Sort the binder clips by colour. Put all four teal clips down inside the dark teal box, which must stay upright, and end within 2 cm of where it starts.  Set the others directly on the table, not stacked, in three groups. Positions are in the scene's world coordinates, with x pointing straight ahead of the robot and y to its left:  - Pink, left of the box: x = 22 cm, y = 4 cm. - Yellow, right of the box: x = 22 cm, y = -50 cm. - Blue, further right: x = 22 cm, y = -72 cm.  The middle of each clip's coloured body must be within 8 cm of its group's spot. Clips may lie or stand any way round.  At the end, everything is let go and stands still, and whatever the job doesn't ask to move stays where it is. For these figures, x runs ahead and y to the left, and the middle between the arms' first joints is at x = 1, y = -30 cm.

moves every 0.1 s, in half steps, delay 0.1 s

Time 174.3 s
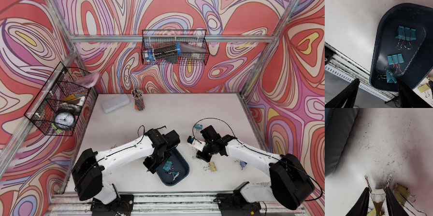C550 R551714340473594519551497586030 L493694318499600498571502571069

hold
hold
hold
R501500497498500501528 L483504512502502499500
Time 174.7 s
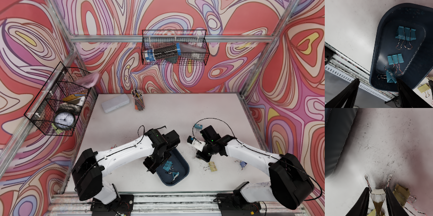C550 R551714340473594519551497586030 L493694318499600498571502571069

R501500497498500501528 L467508524503504497500
R501498497500500500521 L446512537505510496500
L438512543508516492500
R503480497 L438512547512524492500
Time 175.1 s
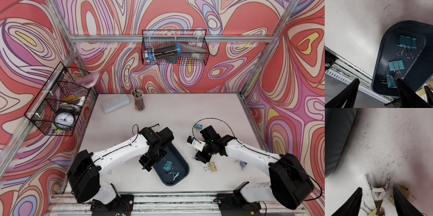C550 R551714340473594519551497586057 L485696323501600499570500571069

R503460497 L439510549514528492500
R508438512498504501500 L440506553516532493500
R506418534501510502500 L439504555518534496500
R508430558498524501500 L439498555519534498500
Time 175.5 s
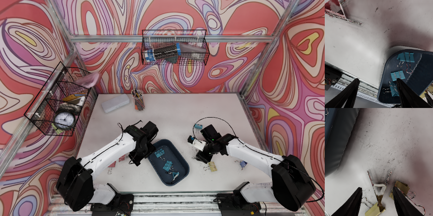C550 R551710340474595518551498586057 L474697329504600504574494567069

R515456563491536500500 L437496556520534500500
R519484562485546496500 L437490556521532504500
R521494558484552494500 L437488554520532506500
R517492558489554496506 L446488550517530508500
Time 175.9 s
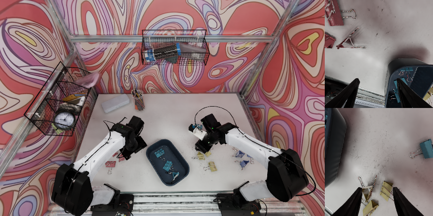C550 R552704350477595519565501576057 L463696337506599511580489558069

R518488560492556497506 L450488546514526507500
R518490560492556497506 L465486540513522505500
R518490560492558497500 L474486536511516506500
R519492557492558497505 L490486531511514504500
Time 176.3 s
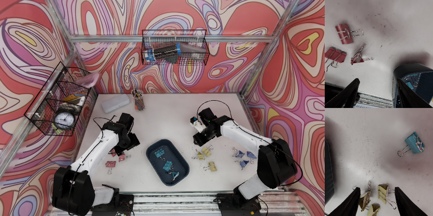C550 R553704359483597519582503557064 L455696341504599514585489551069

R518492555492558497500 L499488527510510502500
R521494556493560494505 L500490524509506500500
R521494556493560494500 L501492522507504501500
R521496556493560494500 L501492522507502501500
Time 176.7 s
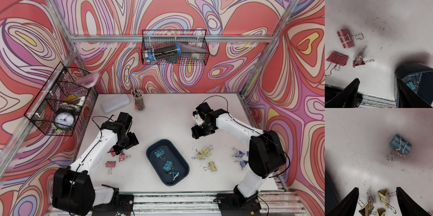C550 R554704367489598518594504533070 L454695342504599515587489547069

R523496557493560494500 L503492521507502501500
R524498559495560493500 L502494519507502501500
R527500560495560493500 L501496513
R527506560495556493500 L499500507
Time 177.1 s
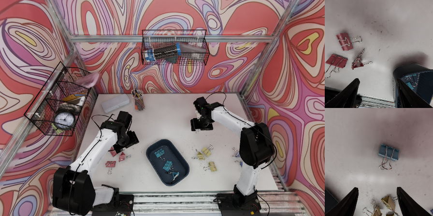C550 R555705376495598517600504506071 L454694344505598518588487546069

R527508556497550493500
R526508548497542493500
R523502527498528495500
R520506520498518495500
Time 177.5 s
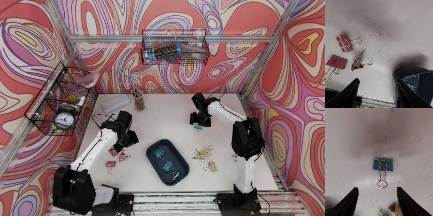C550 R556708385500599516599503484071 L454694345504598519588488546069

R520508515499512494500
R518514521499510494500
R518514521500508496500
R519508522502508495500
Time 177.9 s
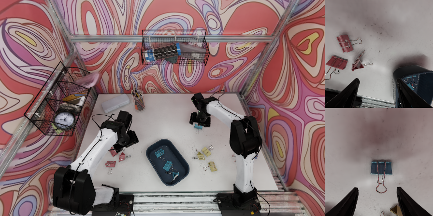C550 R557711386502599514598501478071 L454694345504598519588488546069

R516506521503506497500
R514508522505504496500
R512510521505504496500
R513506518505504496500
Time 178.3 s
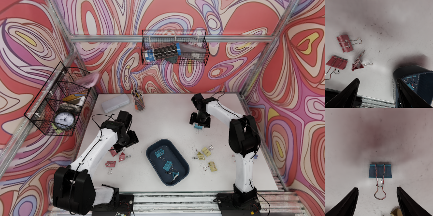C550 R557712386502599514597501477071 L454694345504598519588488546069

R514504516
R514502511
R516502511
R515502509
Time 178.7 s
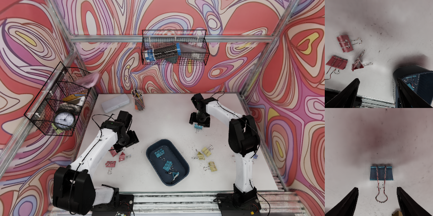C550 R557712387502599515597501477071 L454694345504598519588488546069

R515502509
R512502508
R508500508
R503498507
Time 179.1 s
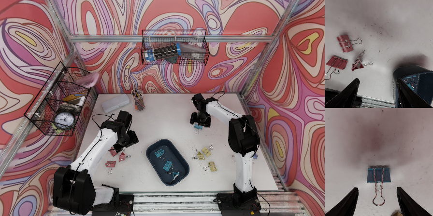C550 R559713388505599514597499476071 L454694345504598519588488546069

R500494504
R499496503
hold
hold
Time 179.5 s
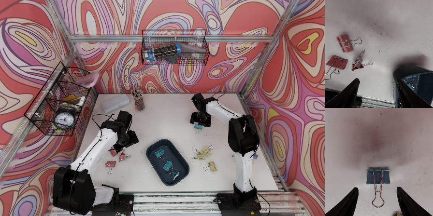C550 R559713389505599515597499475071 L454694345504598519588488546069

R502512504
R504524505
R504530505
R503534503
R502534499
R502536495
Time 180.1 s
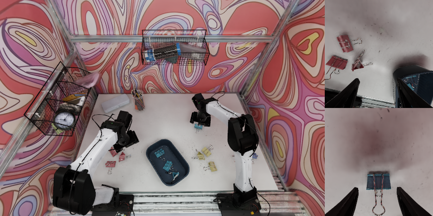C550 R559715391504598517597500474071 L454694345504598519588488546069

R503536492
R503536492
R504534494
R503530492
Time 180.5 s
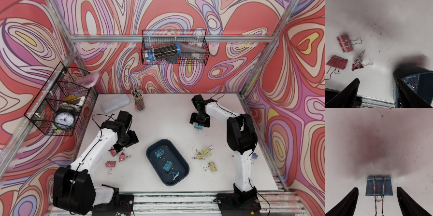C550 R559718391504598517597500474071 L454694345504598519588488546069

R502524490
R503520488
R503518488
R503518488
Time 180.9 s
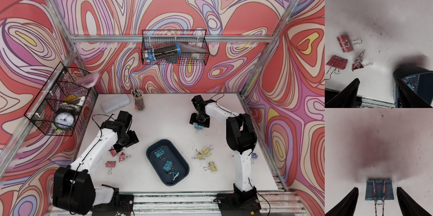C550 R559719392504598517597500474071 L454694345504598519588488546069

R503518488
R501514488
R499510494
R498504496
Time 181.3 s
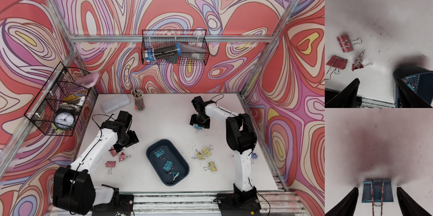C550 R560721390505599516597499474071 L454694345504598519588488546069

hold
hold
hold
hold
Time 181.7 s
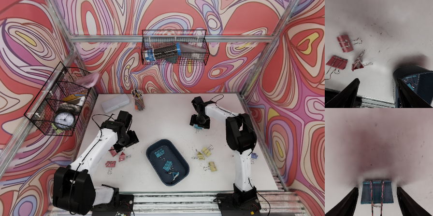C550 R560721390505599515597499475071 L454694345504598519588488546069

R498500501501498502462
R498500501501498502462
R500500500501500502481
R499500498500500500485
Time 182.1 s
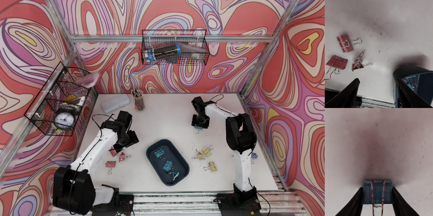C550 R560721390505599516597499476049 L454694345504598519588488546069

R499500498500500500485
R499500498500500500485
R499484498
R499468498
R494438492
R488410488
R472384475
R459368468508500503490
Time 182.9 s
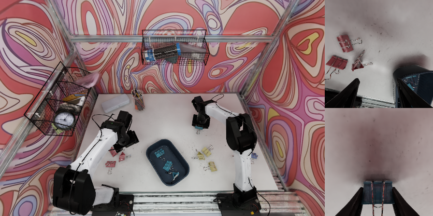C550 R560719388506599512597498476049 L454694345504598519588488546069

R463390471508500503490
R477422482507502501490
R493454494504506500490
R500466500504506500490
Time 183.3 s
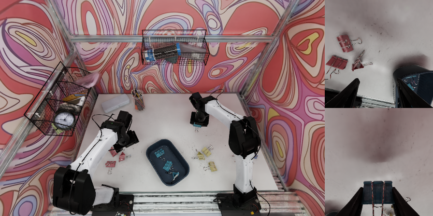C550 R555708384504599514597499478049 L454694345504598519588488546069

R500466504505506502490
R499466507507504501490
R497468508507504501490
R499474507507502501490
